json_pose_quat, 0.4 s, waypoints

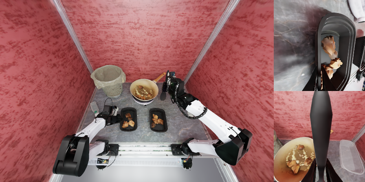R 417 -166 329, 94 2 -33, 3 -100 2, 17. L 228 205 46, 30 -49 -82, 5 -85 53, 6. Camera -55 70 798, 63 -1 -77, 0 -100 1
{"right": {"position": [0.417, -0.166, 0.329], "rotation": [0.000, -0.817, -0.019, -0.577], "gripper": 0.017}, "left": {"position": [0.228, 0.205, 0.046], "rotation": [0.267, 0.951, 0.064, 0.141], "gripper": 0.006}}

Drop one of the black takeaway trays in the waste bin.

{"right": {"gripper": 0.000}, "left": {"position": [0.251, 0.195, 0.164], "rotation": [0.269, 0.939, 0.018, 0.213], "gripper": 0.000}}
